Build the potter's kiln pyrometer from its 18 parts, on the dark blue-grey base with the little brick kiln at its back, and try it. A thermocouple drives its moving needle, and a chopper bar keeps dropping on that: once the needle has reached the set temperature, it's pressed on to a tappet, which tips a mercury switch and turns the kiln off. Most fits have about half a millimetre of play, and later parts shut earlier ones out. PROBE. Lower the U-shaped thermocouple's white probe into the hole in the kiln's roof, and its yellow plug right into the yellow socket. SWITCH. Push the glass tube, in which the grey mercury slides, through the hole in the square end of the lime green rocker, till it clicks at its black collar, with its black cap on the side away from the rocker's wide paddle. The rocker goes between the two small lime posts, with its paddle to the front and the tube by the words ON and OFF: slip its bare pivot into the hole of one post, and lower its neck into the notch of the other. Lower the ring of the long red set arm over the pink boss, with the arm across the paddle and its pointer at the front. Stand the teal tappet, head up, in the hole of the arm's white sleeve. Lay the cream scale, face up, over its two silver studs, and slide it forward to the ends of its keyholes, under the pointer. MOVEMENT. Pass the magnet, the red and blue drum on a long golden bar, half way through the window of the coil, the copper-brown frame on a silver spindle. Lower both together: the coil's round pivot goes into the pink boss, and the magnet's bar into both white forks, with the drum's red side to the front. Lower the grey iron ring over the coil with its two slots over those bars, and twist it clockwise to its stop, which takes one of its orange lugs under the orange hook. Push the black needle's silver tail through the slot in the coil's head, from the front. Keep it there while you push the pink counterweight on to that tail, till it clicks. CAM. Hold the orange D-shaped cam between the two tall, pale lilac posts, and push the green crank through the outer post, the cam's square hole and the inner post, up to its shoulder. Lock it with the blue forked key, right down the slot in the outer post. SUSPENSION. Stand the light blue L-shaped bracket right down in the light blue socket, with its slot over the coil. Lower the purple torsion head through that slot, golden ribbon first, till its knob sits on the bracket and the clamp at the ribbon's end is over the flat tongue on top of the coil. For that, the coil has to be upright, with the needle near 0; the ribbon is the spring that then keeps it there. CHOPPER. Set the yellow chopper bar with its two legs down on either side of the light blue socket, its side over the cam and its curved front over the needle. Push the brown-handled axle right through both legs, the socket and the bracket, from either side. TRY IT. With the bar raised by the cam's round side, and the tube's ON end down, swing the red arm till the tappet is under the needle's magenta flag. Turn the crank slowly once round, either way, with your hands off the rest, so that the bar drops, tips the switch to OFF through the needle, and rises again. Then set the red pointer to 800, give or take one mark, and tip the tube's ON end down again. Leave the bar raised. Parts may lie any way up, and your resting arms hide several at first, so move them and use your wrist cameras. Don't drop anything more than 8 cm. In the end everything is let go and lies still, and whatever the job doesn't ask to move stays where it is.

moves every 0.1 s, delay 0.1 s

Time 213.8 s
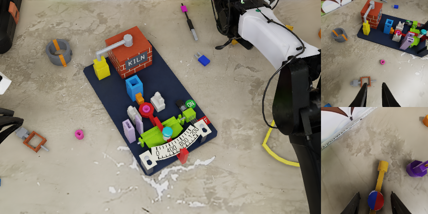C563 R569673398554570547567498425048 L437633313549568555576496436022

R499510498
R499510498
R499507498
R500504500
hold
hold
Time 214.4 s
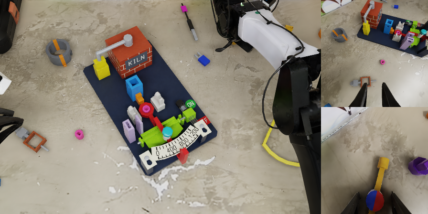C563 R569676397553571546567498426048 L437633313549568555576496436022

hold
hold
hold
R500500499499500499460
R500500499499500499460
R500500499499500499470
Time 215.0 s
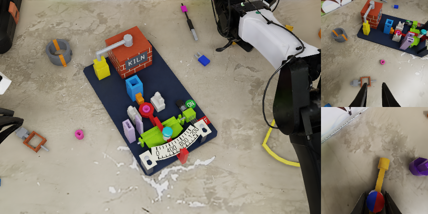C563 R569676397553571546567498426026 L437633313549568555576496436022

R500500499500500500479
R500499500500500500479
R500500499499500500479
hold
hold
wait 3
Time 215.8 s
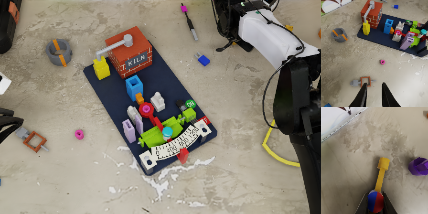C563 R569676397553572546567498426022 L437633313549568555576496436022

hold
hold
hold
R500486498500501500490
R501473495498502500490
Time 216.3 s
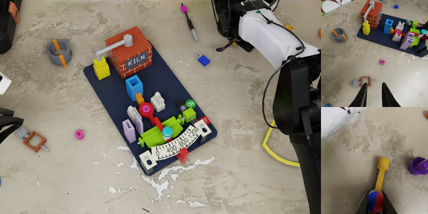C563 R569676397553572545567497426022 L437633313549568555576496436022

R486455496506504503490
R472443498515507506490
R461443494520509509490
R450433493525509511490
R463433497524507509490
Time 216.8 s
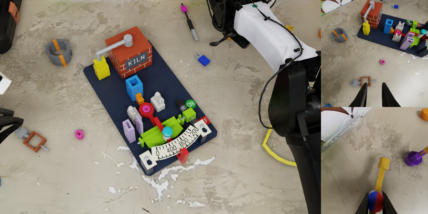C563 R562669395552572546564503423022 L437633313549568555576496436022

R468430497526509510490
R471434495526510512490
R465437491527511514490
R459437487528510516490
R453439486527506516490
